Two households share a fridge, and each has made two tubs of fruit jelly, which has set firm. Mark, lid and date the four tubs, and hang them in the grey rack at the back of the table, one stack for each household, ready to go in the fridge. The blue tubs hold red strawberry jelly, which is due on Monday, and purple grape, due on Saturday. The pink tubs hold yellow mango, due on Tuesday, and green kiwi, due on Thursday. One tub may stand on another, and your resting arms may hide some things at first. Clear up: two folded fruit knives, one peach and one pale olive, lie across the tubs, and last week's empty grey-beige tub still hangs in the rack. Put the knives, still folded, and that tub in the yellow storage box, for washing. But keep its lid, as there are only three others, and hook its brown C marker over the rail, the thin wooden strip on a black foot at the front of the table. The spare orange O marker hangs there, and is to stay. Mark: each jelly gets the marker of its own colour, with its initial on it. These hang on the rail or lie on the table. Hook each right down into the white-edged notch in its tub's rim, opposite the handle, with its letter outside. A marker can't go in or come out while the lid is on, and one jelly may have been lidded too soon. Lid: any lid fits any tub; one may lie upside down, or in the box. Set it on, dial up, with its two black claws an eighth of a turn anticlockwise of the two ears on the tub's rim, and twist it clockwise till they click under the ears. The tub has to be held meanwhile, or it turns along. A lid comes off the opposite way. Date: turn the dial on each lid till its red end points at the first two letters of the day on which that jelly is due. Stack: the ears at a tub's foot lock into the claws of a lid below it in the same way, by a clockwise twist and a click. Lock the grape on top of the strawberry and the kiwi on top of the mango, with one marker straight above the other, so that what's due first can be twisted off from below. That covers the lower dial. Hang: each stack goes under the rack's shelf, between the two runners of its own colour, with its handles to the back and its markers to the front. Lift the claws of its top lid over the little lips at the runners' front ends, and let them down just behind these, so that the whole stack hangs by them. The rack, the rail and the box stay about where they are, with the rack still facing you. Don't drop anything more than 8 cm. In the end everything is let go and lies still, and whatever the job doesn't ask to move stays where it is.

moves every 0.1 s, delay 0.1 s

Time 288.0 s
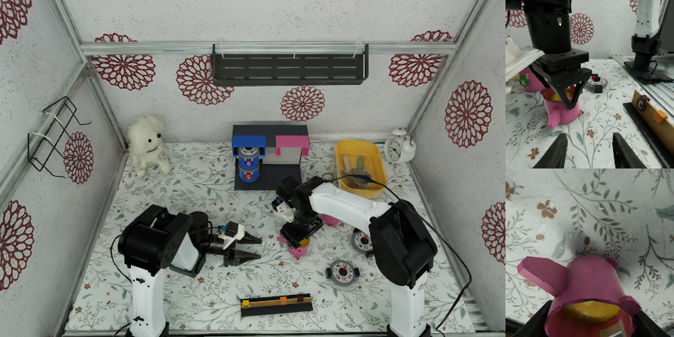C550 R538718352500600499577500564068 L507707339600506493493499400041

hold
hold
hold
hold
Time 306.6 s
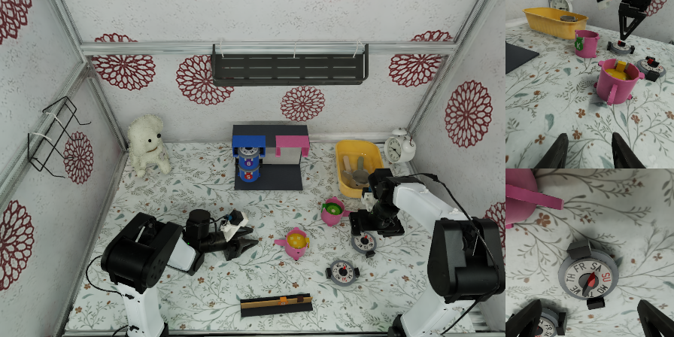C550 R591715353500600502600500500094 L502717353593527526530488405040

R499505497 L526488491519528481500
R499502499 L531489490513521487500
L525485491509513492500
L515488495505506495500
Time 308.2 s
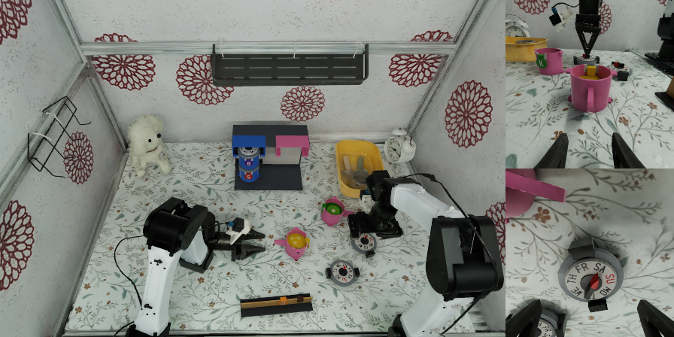C550 R590717353500600500600500501094 L511720351600507501501497400040

L500496501
hold
hold
hold
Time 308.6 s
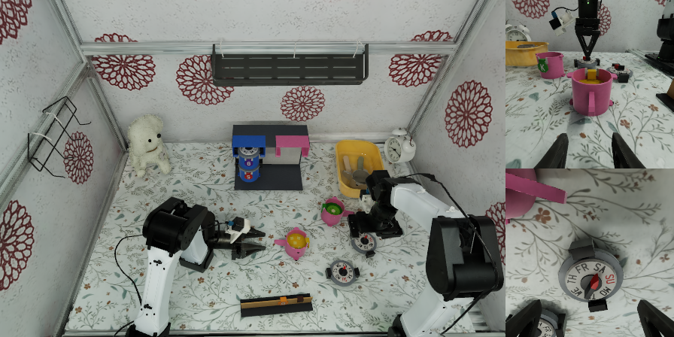C550 R590716353500600500600500501094 L511719351600506501501499400040

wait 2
R500510506502500500500 L512501499
R501519513504500500500 L524502499
R501526509 L530503500
R501529502501500500500 L528506502
R501525494498500500500 L517510505497497501500
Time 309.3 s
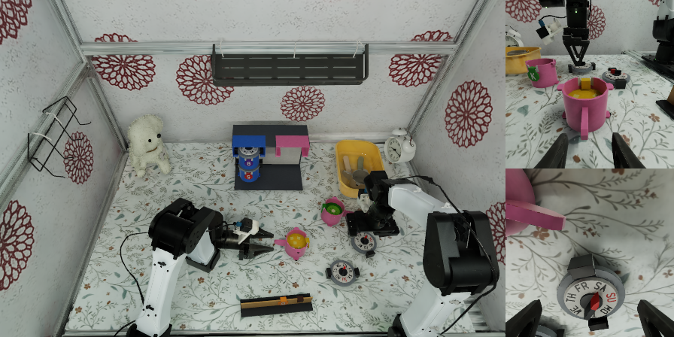C550 R590721356500600503600500501094 L518717349600505496496502400040

R501520492497500500500 L510513506496496502500
R501513493 L504515506495496502500
R501508493 L502516504495497502500
R501506493 L500516503495497502500
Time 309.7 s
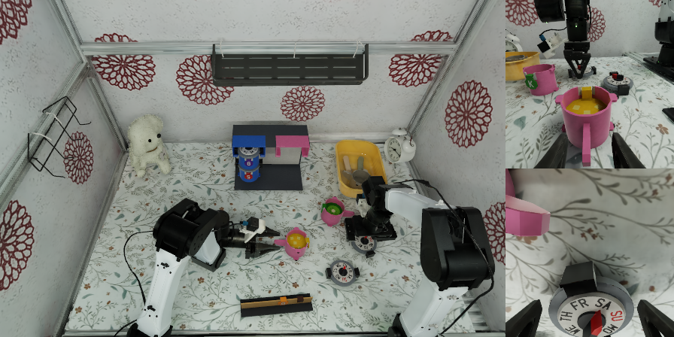C550 R590726355500600501600500501094 L522716350600505497497503400040

R501505493 L500516502495497502500
R501505492 L500515502496497502500
R501505492 L500515502496497502500
R501504493 L500512501497498502500
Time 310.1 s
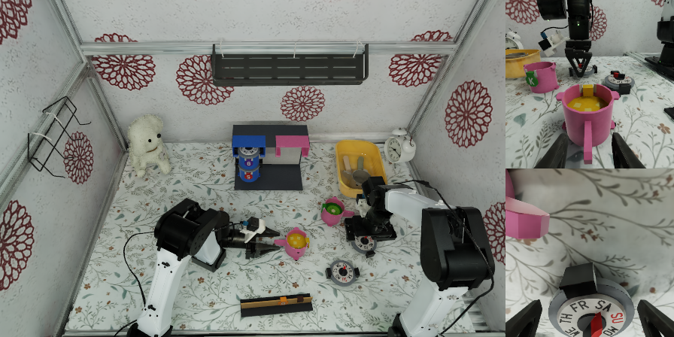C550 R590726355500600501600500501094 L522717350600505498498502400040

R500502496 L500506501
R500501498 L500502501
hold
hold
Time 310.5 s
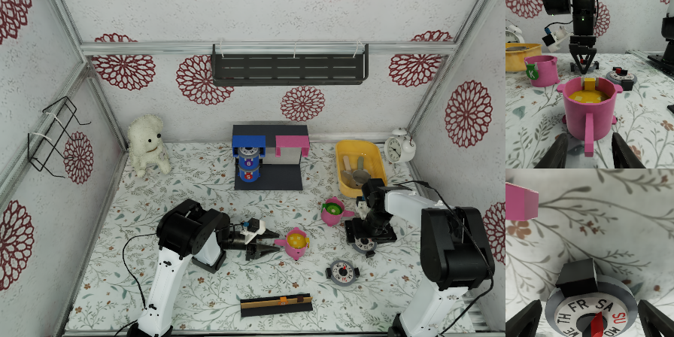C550 R591727354500600500600500501094 L522719351600506499499500400040

hold
hold
R500500500500500500460 L500501499499500500460
R500500500500500500460 L500501499499500500460
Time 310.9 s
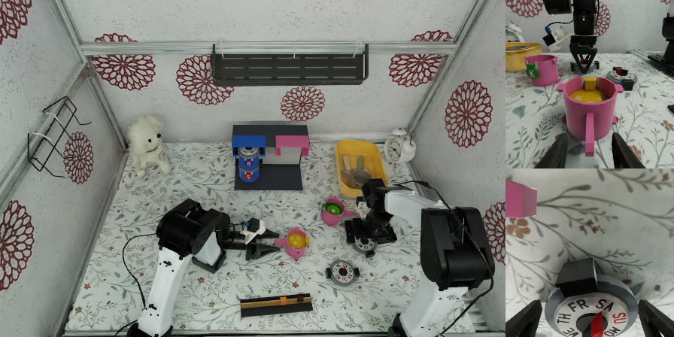C550 R591727354500600500600500501086 L522719351600506499499499400029

R500500500500500500460 L500500500500500500482
R500500500500500500460 L500500499500500500494
R500500500500500500460 L500500499500500500494
L500500499500500500494
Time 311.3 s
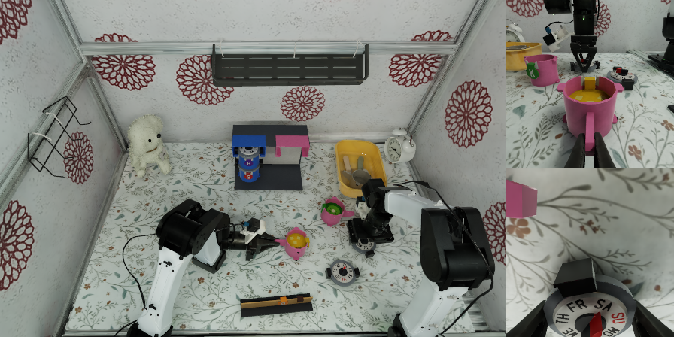C550 R591727353500600500600500501077 L522720351600507499499499400007

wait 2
R499480495499499500490
R497460490498498500490
R485440486498493500490
R474425487500488500490
R455426482502484500490
R444434473501483500490
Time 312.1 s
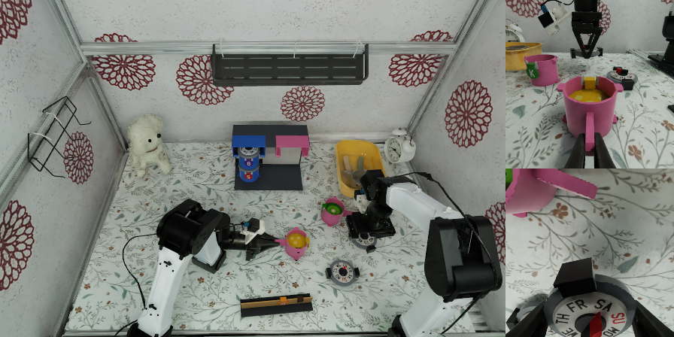C550 R585713352500600500600500509077 L522720351600507499499499400007

R435450467500483500490
R432459467501484501490
R431477475500485501490
R431491483500487500490
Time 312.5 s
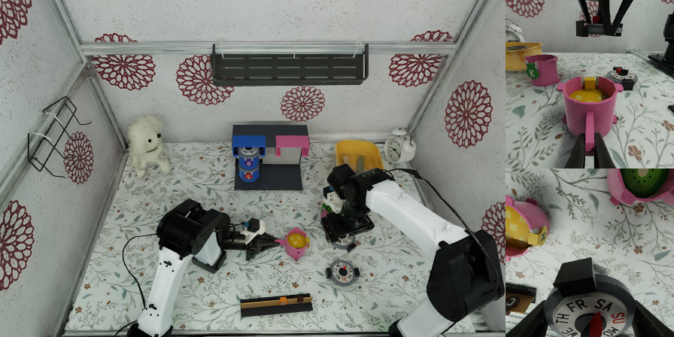C550 R562699344499600502594500534077 L522720351600507500500499400007

R441504499501490501490
R451515513502494501490
R468516520502496501490
R478512525503497501490
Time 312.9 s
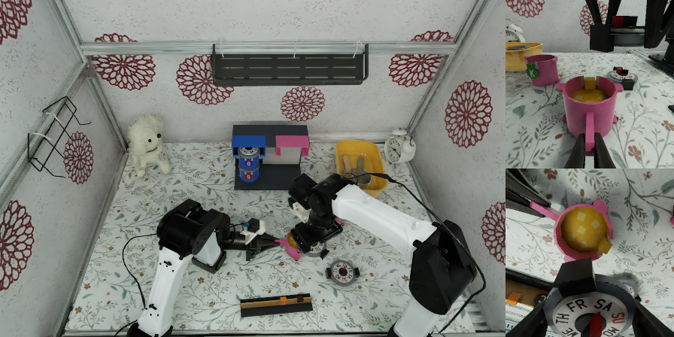C550 R544702341500600499587500549077 L522720351600507500500499400007

R487507520503499501490
R492505513502499500490
R496501508
R497497507
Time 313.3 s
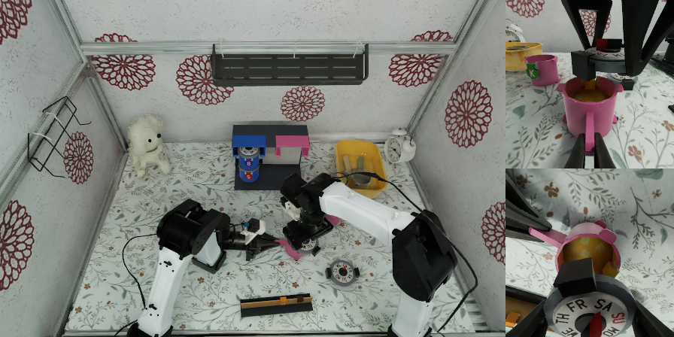C550 R540707345501600498587500549077 L522720351600507500500500400007

R497495507
R497495507
R497495507
R497494507
R497495506
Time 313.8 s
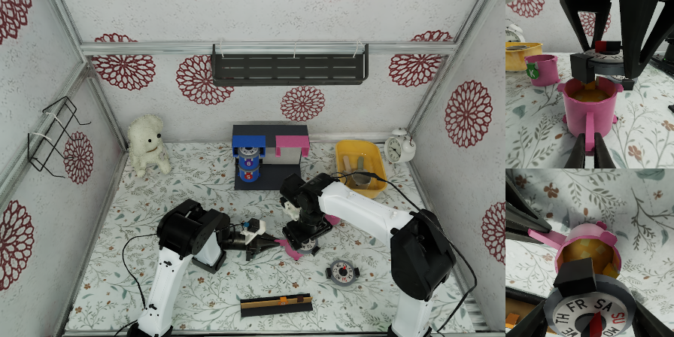C550 R540707345501600499587500549077 L522720351600507500500500400007

R499497504
hold
hold
hold
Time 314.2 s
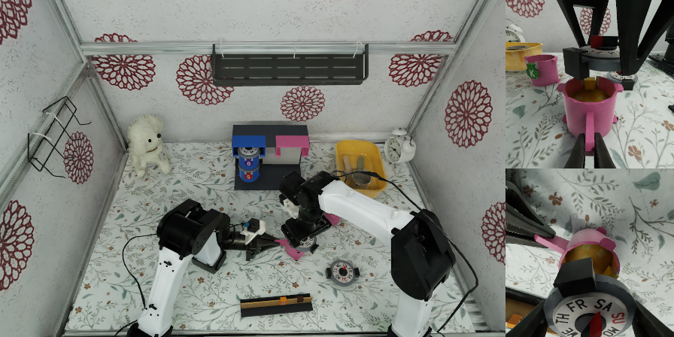C550 R539706346499600500587500550077 L522720351600507500500500400007

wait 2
R496498508500499500490
R490497515501498501490
R490504516
R493512510
R500515501
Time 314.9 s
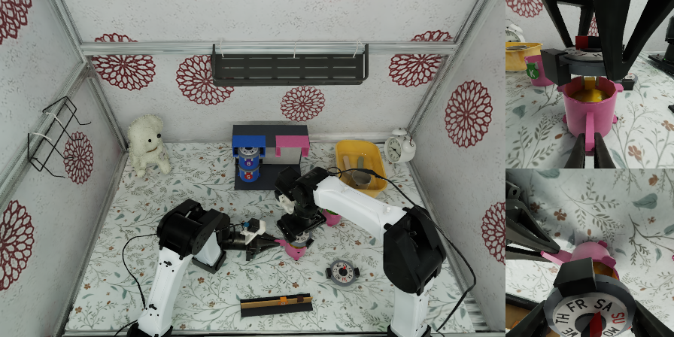C550 R536707350499600501586500551077 L522720351600507500500500400007

R502515499499500499490
R502511497
R502507498
R502506497
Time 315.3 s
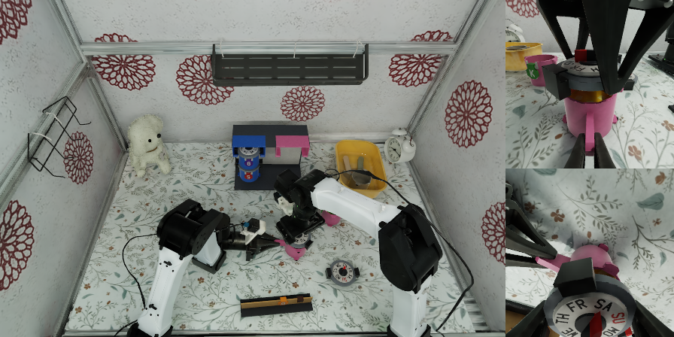C550 R536709350499600501586500552077 L522720351600507500500500400007

R503505497
R503506497
R503506497
R502505497
R501502498
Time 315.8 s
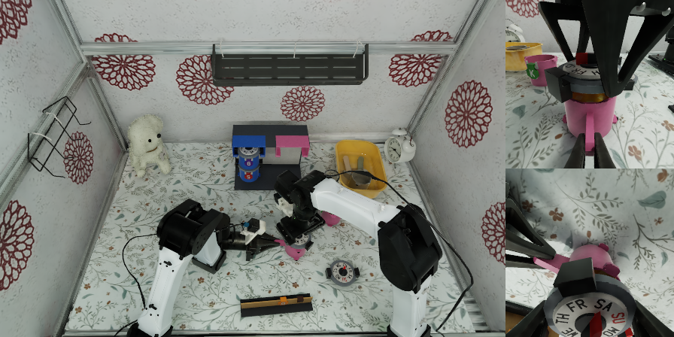C550 R536710350500600500586500552077 L522720351600507500500500400007

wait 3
R501501501
R500502502
R500502502
R500502501
hold
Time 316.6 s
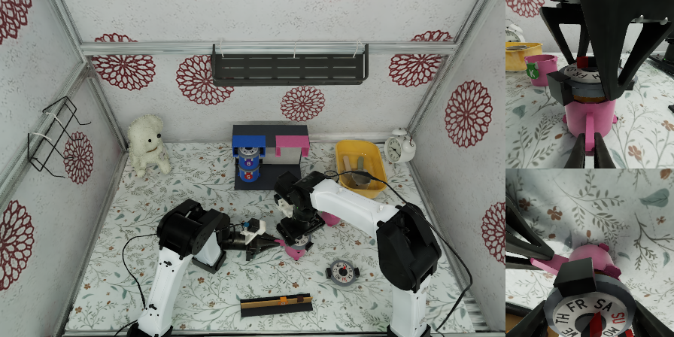C550 R536711350500600500586500552077 L522720351600507500500500400007

hold
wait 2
R500503502
R499506503501500501490
R500508501500500500490
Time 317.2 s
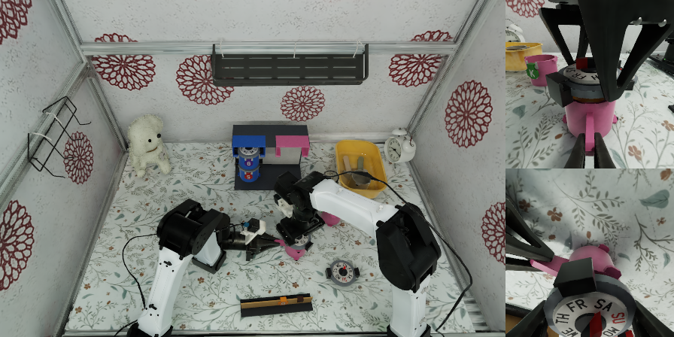C550 R536712350500600500586500552077 L522720351600507500500500400007

R502510500
R501506500
R501503501
hold
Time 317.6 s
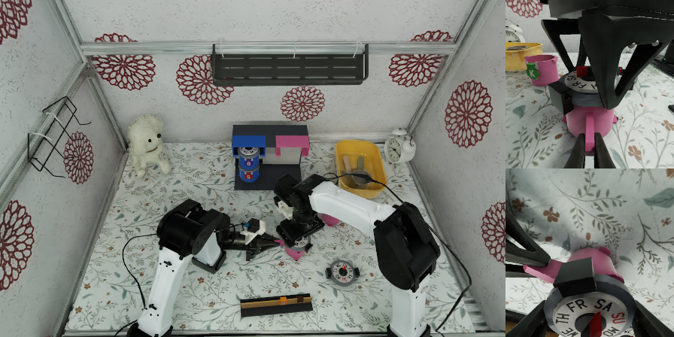C550 R537714350500600500586500552077 L522720351600507500500500400007

hold
R500502501499512500490
R500503501499524501490
R499503500499536501490
R498503499499543501490
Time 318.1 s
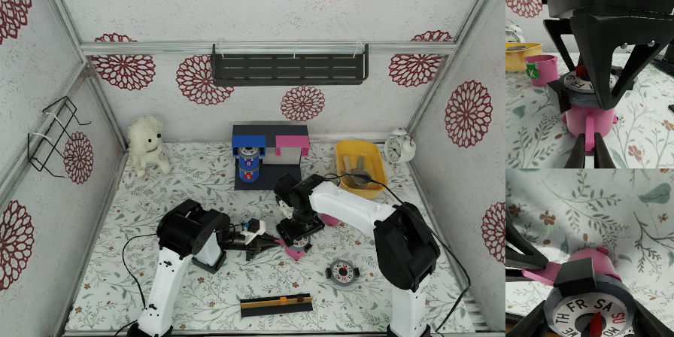C550 R537714350500600500590500543077 L522720350600507500500500400007

R498502500499546501490
R497500501499547501490
R498501500499544501490
R498501500499540501490
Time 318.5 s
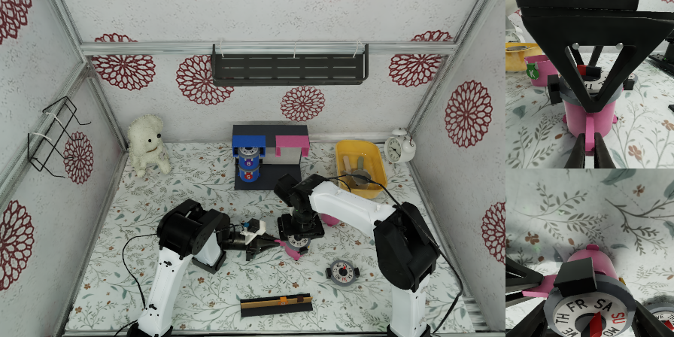C550 R537714350500600500600500504077 L522720350600507500500500400007

R498501500499532501490
R498501500499525501490
R498501500499517501490
R498501500500511500490
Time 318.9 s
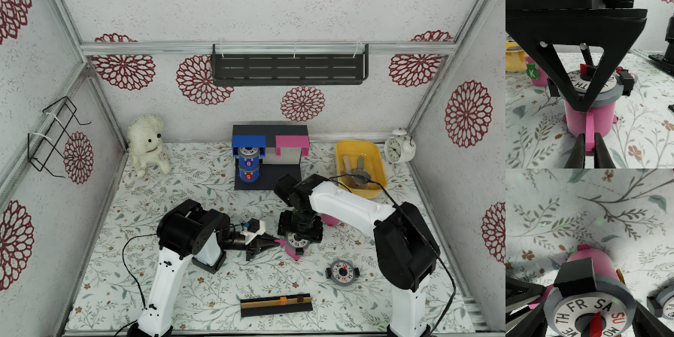C550 R537714349500600500597500476077 L522720351600507500500500400007

R498501501500507500490
R498501501500506500490
R498501501500506500490
R498501501500506500490
R498501501500506500490
R498501501500506500490
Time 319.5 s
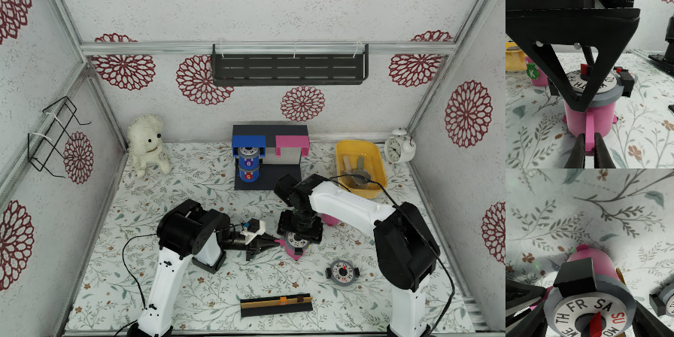C550 R537714349500600500596500473077 L522720350600507500500500400007

R499501501500505500490
R499501502500504501490
R499501503500503501490
R499501503500503501490
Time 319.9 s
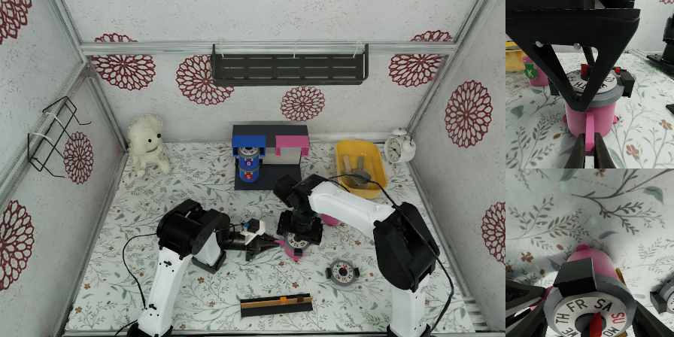C550 R536714349501600499596499471077 L522720350600506499499499400007

R499501503
R499501503
R499501503
R499501503501502501514
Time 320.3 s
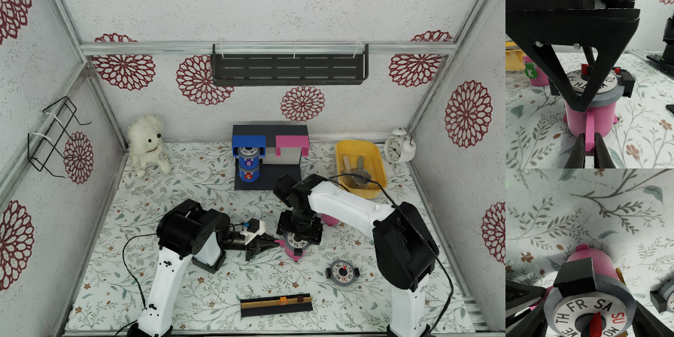C550 R536714349501600499596499471077 L522720350600506499499499400007

R499501502501502501514
R499501502501502501513
R501497497500493500500
R501494493499489499500
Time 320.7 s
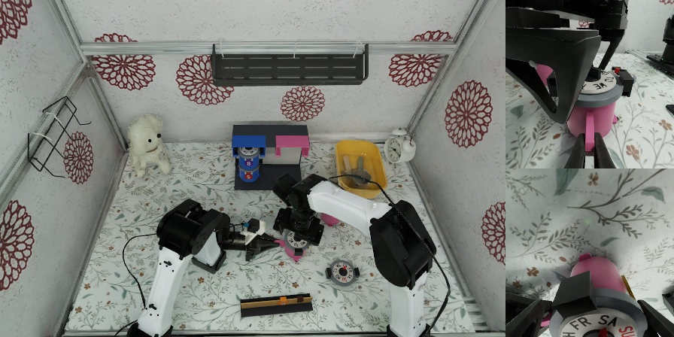C550 R536716351500600501591501459090 L522720350600506499499499400007

R501494493499488499500
R504476490499487499500
R508457488499487499500
R507453493502476499500
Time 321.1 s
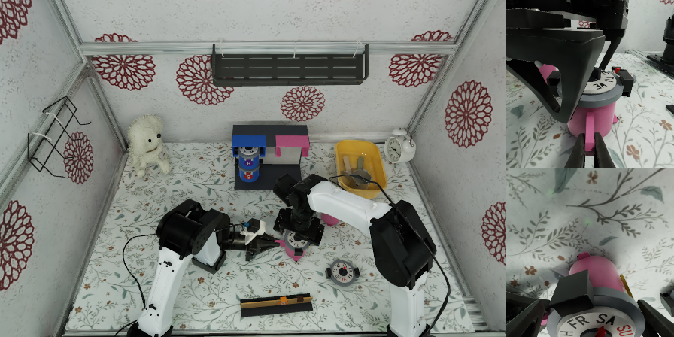C550 R536715350501600499592499461090 L522720350600506499499499400007

R503455499506465499500
R503467500506447498487
R504476500507435496487
R504480500507425497480
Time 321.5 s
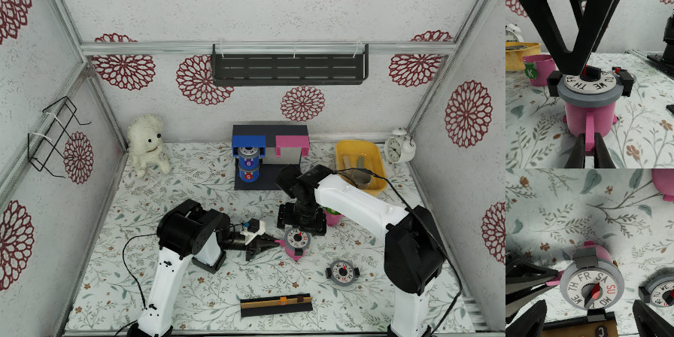C550 R536704351498600503599502488082 L522720350600506499499499400007

R504480501508420500487
R504479500508417502482
R503481499508415503488
R503483499508414503482
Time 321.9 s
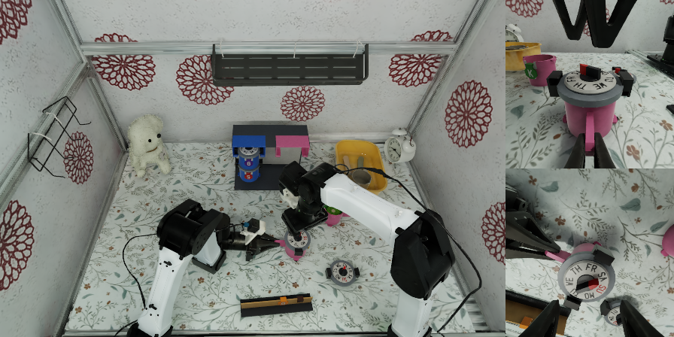C550 R537700351495600506584501554058 L522720350600506499499499400007

R500484499507413505488
R500496497504412506491
R499507496501411506500
R498511495500411507500
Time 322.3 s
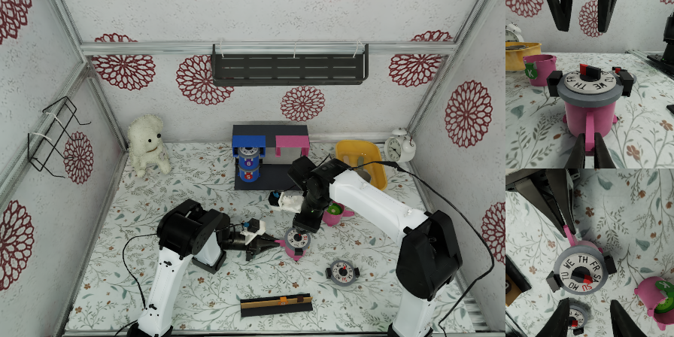C550 R538698353487599503528500596041 L522720350600506499499499400007

R498515494498411507500
R498516494497419506500
R499513494496428506500
R498509494497442506500
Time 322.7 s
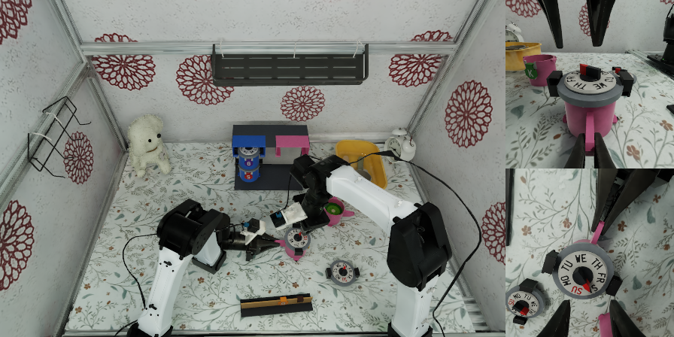C550 R537702354485599492459501591040 L522720350600506499499499400007

R498507494497455505500
R496509492497468504500
R494513490497476503500
R494512491497484502500
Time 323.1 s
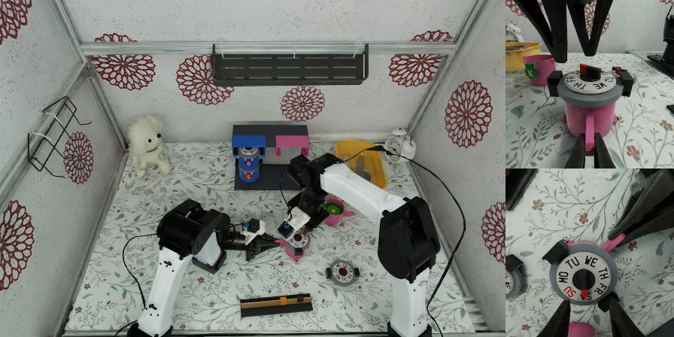C550 R536705354487598487428500570040 L522720350600506499499499400007

R494510493497490502500
R495509492497492502500
R496508491496493502500
R497507491496493501500
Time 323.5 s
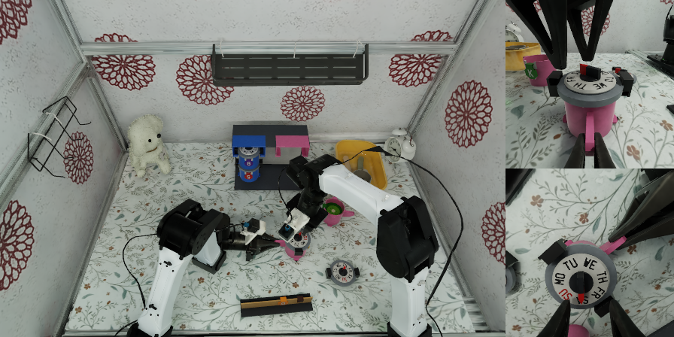C550 R535706354486598487425498566040 L522720350600506499499499400007

R497505491496493501500
R497505491496493501500
R498505492496494501500
R499503493497496500500
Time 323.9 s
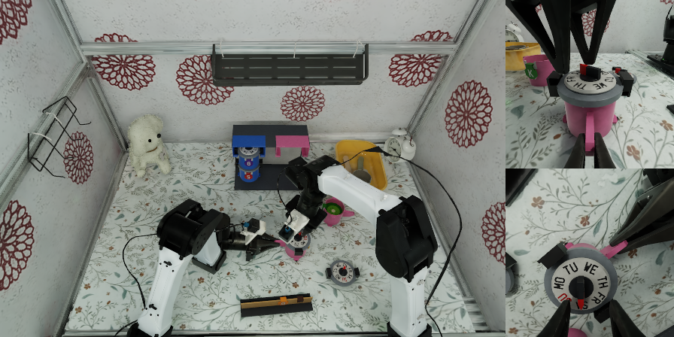C550 R535707354486598485423498564040 L522720350600506499499499400007

R501502494497498500500
R502500495
R502500497
R502500498
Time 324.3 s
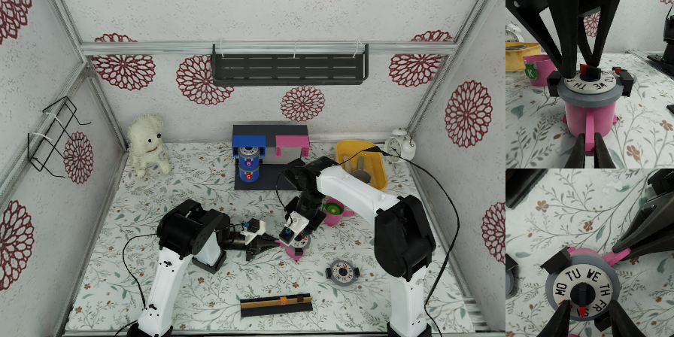C550 R534708352485597483421499562040 L522720350600506499499499400007

hold
hold
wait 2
R499497499502501500500
R498494497503501501500
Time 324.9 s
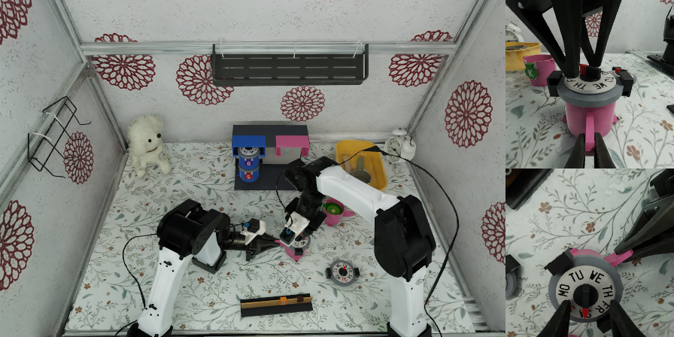C550 R535708352486597482421500562040 L522720350600506499499499400007

R498497495502501500500
R498497496502501500500
R497494500503502501500
R497493501504502502500
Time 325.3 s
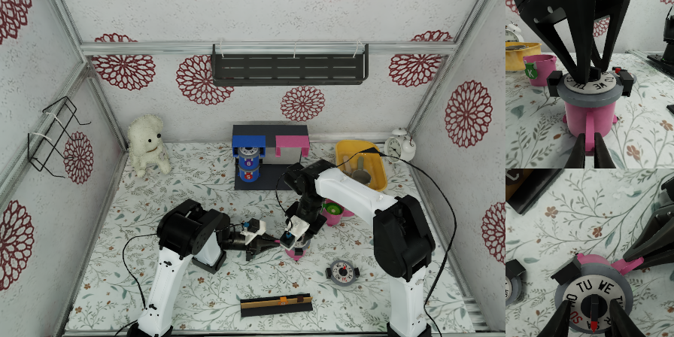C550 R535710349488597479421503561040 L522720350600506499499499400007

R497493501504501502500
R497493502504501501500
R497493502503501501500
R497493502503501501500
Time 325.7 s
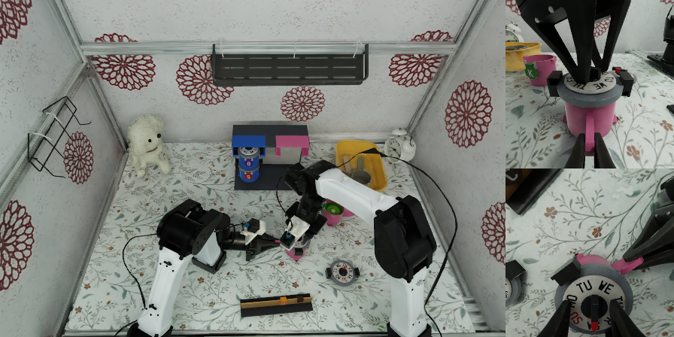C550 R535710349487597480422503562040 L522720350600506499499499400007

R498493502503501501500
R498493503503500501500
R499494503503500501500
R500496503
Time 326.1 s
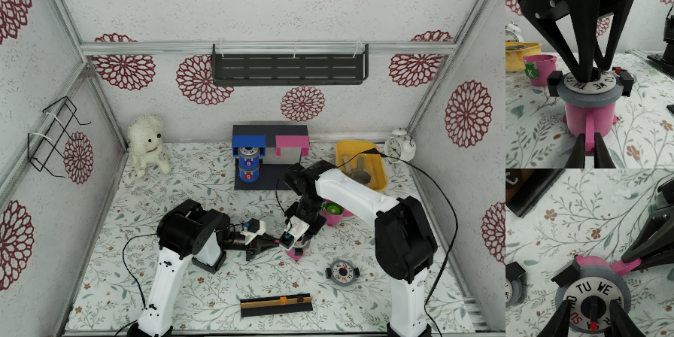C550 R535709349487597481422502562040 L522720350600506499499499400007

R500498503
R500500502
hold
hold
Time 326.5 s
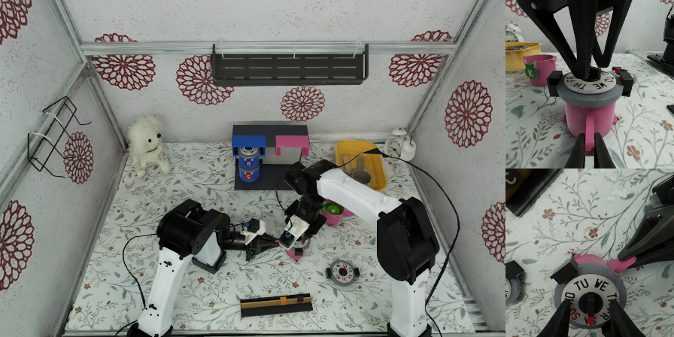C550 R534708349486597482422500562040 L522720350600506499499499400007

R501500501500500500460
R501500501500500500460
R501500501500500500481
R501500501500500500495
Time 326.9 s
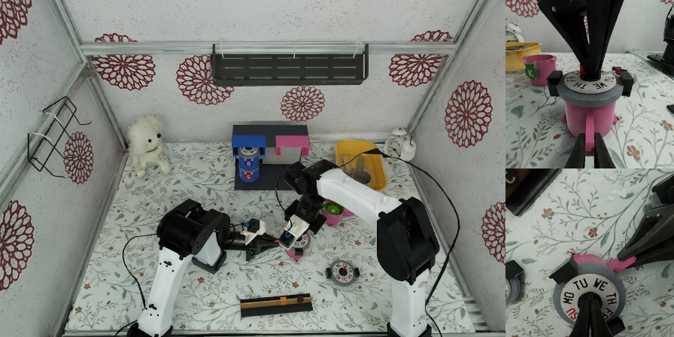C550 R534708349486597482422500562005 L522720350600506499499499400007

R501500500500500500496
hold
R499500505501515501496
R497500510502529502495
R496500511502547502496
R495500512502560503496
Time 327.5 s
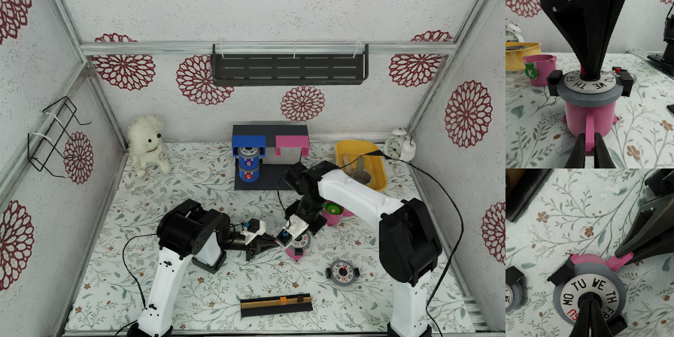C550 R534708350484598485431500573005 L522720350600506499499499400007

R496500511502569503496
R497500511502574503496
R499500510502576502496
R501500509502578501496
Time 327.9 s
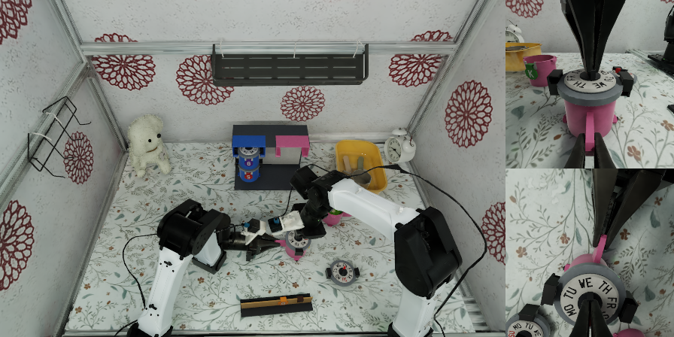C550 R535708350478597499487498599005 L522720350600507499499500400007

R502500507501579501496
R504500505501579502496
R505500502501579502496
R507500500501579501496
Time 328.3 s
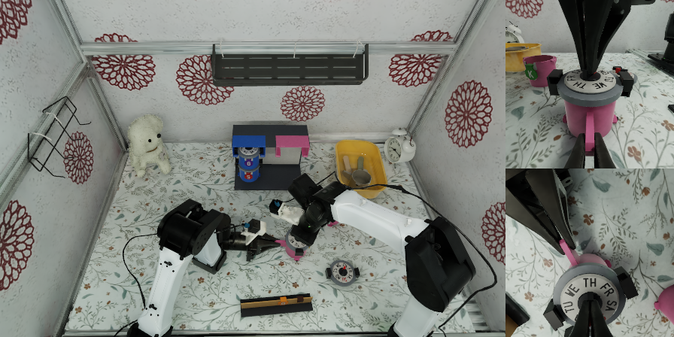C550 R536708350483597514556498583005 L522720350600507499499501400007

R506504499500577500496
R506507498499575498496
R504505499499564499496
R502503500499554499496 L499500502
